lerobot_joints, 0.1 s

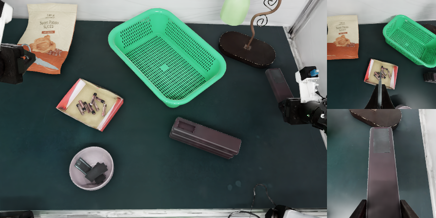R joints -24 78 46 -20 -16 -23, 335 -405 111, 64 1 -77, 7 -100 5, 47. L joints 2 71 79 -52 19 6, 336 267 303, 69 -29 -66, -25 -95 16, 4. Camera -7 6 728, 47 -5 -88, -1 -100 5
{"right_j1.pos": -24.4, "right_j2.pos": 78.0, "right_j3.pos": 45.7, "right_j4.pos": -20.2, "right_j5.pos": -15.8, "right_j6.pos": -23.3, "right_grip.pos": 52, "left_j1.pos": 2.2, "left_j2.pos": 70.7, "left_j3.pos": 79.0, "left_j4.pos": -52.4, "left_j5.pos": 19.4, "left_j6.pos": 5.8, "left_grip.pos": 4}

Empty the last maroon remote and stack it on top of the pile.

{"right_j1.pos": -21.6, "right_j2.pos": 72.4, "right_j3.pos": 50.2, "right_j4.pos": -31.3, "right_j5.pos": -17.0, "right_j6.pos": -28.2, "right_grip.pos": 1, "left_j1.pos": 2.2, "left_j2.pos": 70.7, "left_j3.pos": 79.0, "left_j4.pos": -52.4, "left_j5.pos": 19.4, "left_j6.pos": 5.8, "left_grip.pos": 0}
